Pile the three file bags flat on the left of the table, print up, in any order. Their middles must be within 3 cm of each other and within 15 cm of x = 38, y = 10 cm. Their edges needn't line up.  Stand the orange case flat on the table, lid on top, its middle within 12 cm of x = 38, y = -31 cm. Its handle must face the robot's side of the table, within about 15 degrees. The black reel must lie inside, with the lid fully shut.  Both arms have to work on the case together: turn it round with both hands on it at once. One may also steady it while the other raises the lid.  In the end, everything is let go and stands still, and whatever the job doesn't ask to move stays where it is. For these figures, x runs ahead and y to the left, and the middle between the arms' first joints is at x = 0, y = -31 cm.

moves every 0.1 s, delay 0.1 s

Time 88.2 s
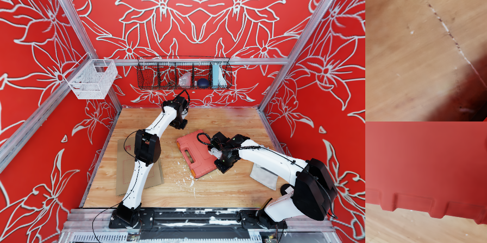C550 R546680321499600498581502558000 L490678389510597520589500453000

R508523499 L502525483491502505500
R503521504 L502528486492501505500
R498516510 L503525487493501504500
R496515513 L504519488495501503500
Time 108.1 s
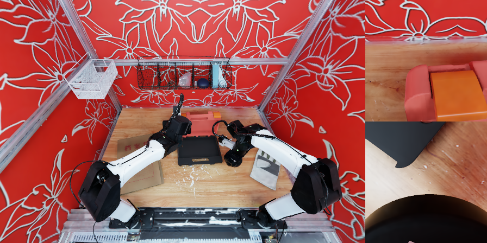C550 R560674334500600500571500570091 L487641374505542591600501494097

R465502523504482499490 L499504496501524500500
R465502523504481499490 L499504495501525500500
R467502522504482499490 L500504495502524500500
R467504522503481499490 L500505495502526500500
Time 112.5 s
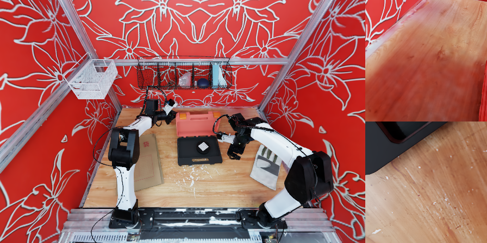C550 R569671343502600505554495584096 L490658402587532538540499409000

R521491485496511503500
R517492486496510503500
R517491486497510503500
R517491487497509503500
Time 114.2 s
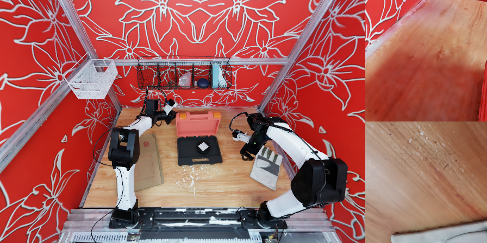C550 R583668339502600499570500572096 L490658402587532538540499409000

R500497495
R499500497
hold
hold
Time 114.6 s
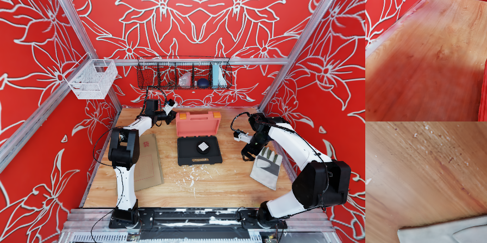C550 R583667337500600498571501570096 L490658402587533538540499409000

hold
hold
L501495486500500501500
L502491472499500503500
L501488470500499503500
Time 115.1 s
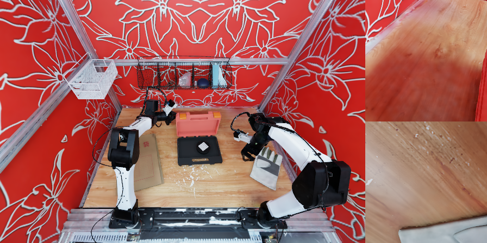C550 R583667337500600498571502570096 L490659398586534537541496409000

L503481469501499505500
L506483464500501507500
L508491469498502506500
L512496463497504507500
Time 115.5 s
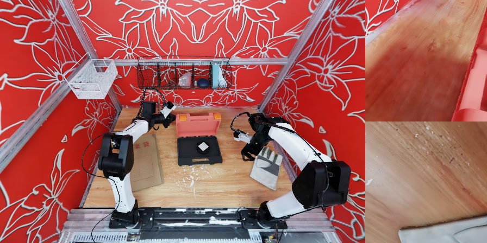C550 R583667337500600498571502570096 L488652390583538541545500411000

L513501457495504508500
L512506462494504507500
L512509458493505507500
L511512456493504508500
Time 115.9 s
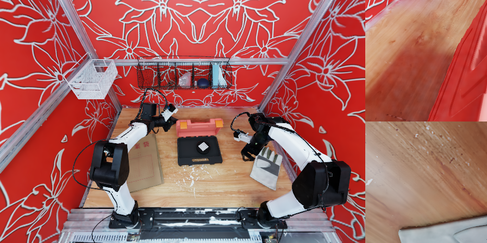C550 R583667337500600498571502570096 L489650381581543540544502410000

L508514464493503507500
L508517461492503508500
L508520460493502509500
L505520467493502508500
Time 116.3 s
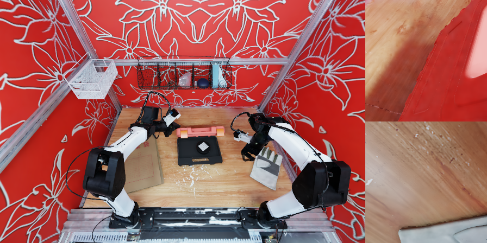C550 R583667337500600498571502570096 L491652370578550538543501410000

L505523466493502509500
L503525467494501510500
L500523473495500509500
L500526472495500509500
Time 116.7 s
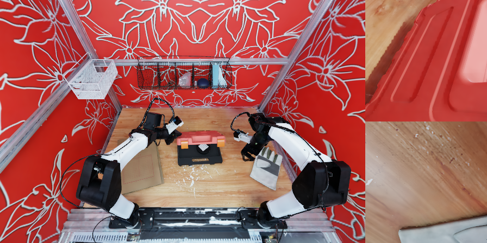C550 R583667337500600498571502570096 L493657358575557533541499409000

L500529474496500510500
L499524480497500509500
L500526481497500509500
L499528483498499509500
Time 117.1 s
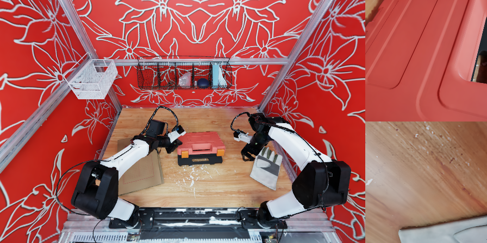C550 R583667337500600498571502570096 L493664351571563530540498409000

L499532481498499509500
L500530485499499509500
L500520494501499507500
L499513500501499505500
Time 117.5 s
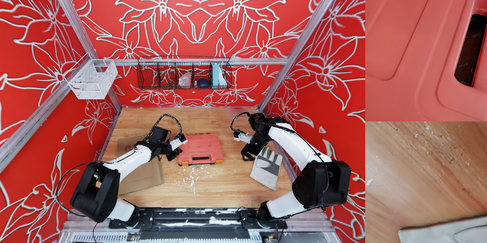C550 R583667337500600498571502570096 L493674344566570527540497408000

L499514501502499503500
L500518499
L495505498
L491486500
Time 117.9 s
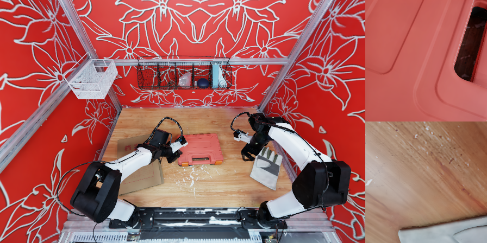C550 R583667337500600498571502570096 L493677343565571527540499408000

L483470502501499501540
L476460502501500501540
L467457501500501501540
L461461495498503501540
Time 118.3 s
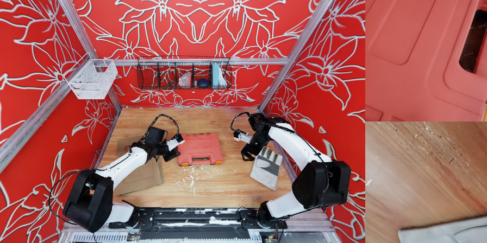C550 R583667337500600498571502570096 L486666345564570532544502410047

L472478490496504501540
L488491487495505501532
L500501487495506501516
L504500491497505500506
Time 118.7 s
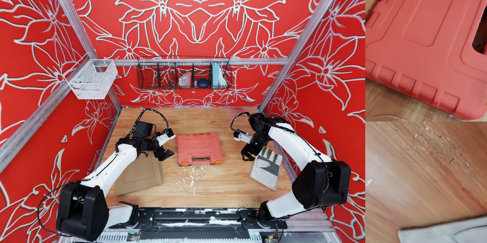C550 R583667337500600498571502570096 L478661344562572532544501410097

L504498495498504500500
L504497497499504499500
L504497498499503499500
L503498500
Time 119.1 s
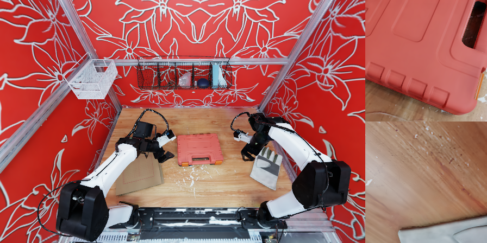C550 R583667337500600498571502570096 L478660343563572529542500409097

hold
L501502501
L500502501
hold
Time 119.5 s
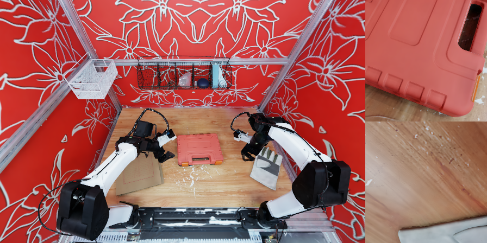C550 R583667337500600498571502570096 L479661343564572528541499409097

hold
hold
hold
hold
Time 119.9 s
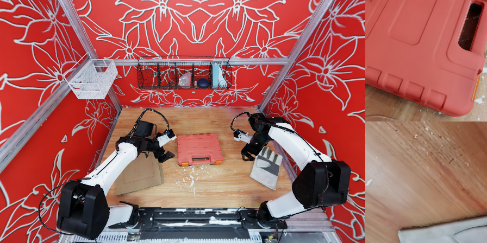C550 R583667337500600498571502570096 L479661343564572528541499409097

hold
hold
hold
hold
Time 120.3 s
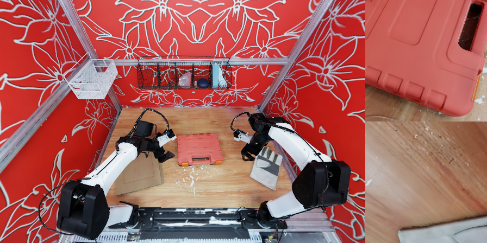C550 R583667337500600498571502570096 L479661343564572528541499409097

hold
hold
hold
hold
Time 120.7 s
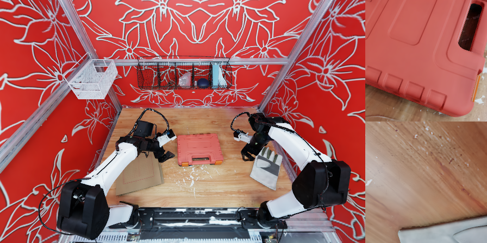C550 R583667337500600498571502570096 L479661343564572528541499409097

done
